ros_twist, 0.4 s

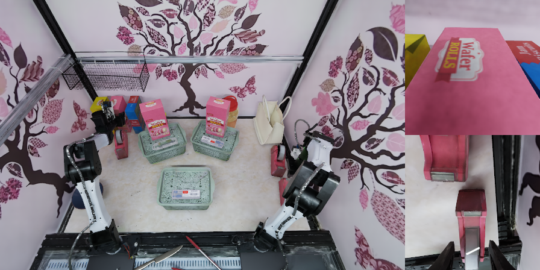R 250 -487 128, -7 1 -100, -19 -98 0, 41. L 636 423 162, 97 1 -25, 1 -100 0, 61. Camera -128 -59 891, 64 -1 -77, -1 -100 0

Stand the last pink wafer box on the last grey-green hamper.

right_twist: {linear: {x: 0.000, y: 0.000, z: 0.000}, angular: {x: 0.00, y: 0.00, z: 0.00}}
right_gripper: {position: 0.042}
left_twist: {linear: {x: -0.047, y: -0.010, z: 0.012}, angular: {x: 0.01, y: -0.39, z: -0.01}}
left_gripper: {position: 0.021}
